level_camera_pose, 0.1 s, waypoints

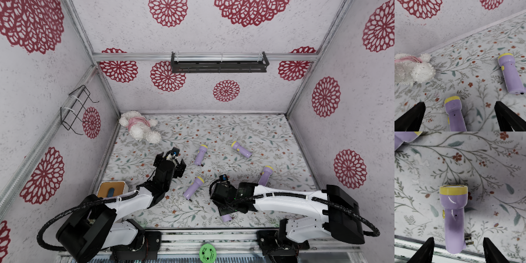R 129 806 258, -7 96 25, 97 0 26, 59. L -121 751 459, 9 37 92, 93 31 -22, 94. Camera 888, 0 77 64, 100 0 0
R532702314493596525597500526059 L470688365509537592593531478094

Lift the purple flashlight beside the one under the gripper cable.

R531701312495598521596499527059 L471684365512535593592532476094
